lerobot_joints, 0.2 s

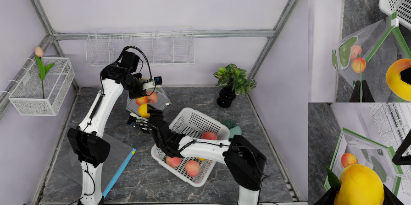R joints 56 110 72 23 32 -52, 386 92 204, 91 35 -21, 35 -40 85, 67. L joints -21 119 135 -72 10 66, 458 103 275, 45 -37 -82, -89 -10 -44, 1. Camera -113 62 872, 64 -1 -77, -1 -100 0
{"right_j1.pos": 55.6, "right_j2.pos": 109.5, "right_j3.pos": 71.6, "right_j4.pos": 23.3, "right_j5.pos": 32.4, "right_j6.pos": -51.8, "right_grip.pos": 74, "left_j1.pos": -20.9, "left_j2.pos": 118.7, "left_j3.pos": 135.2, "left_j4.pos": -72.2, "left_j5.pos": 9.8, "left_j6.pos": 66.0, "left_grip.pos": 1}

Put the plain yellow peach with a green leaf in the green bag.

{"right_j1.pos": 52.0, "right_j2.pos": 113.6, "right_j3.pos": 77.9, "right_j4.pos": 16.5, "right_j5.pos": 26.6, "right_j6.pos": -49.7, "right_grip.pos": 58, "left_j1.pos": -20.9, "left_j2.pos": 118.7, "left_j3.pos": 135.2, "left_j4.pos": -72.2, "left_j5.pos": 9.8, "left_j6.pos": 66.0, "left_grip.pos": 0}
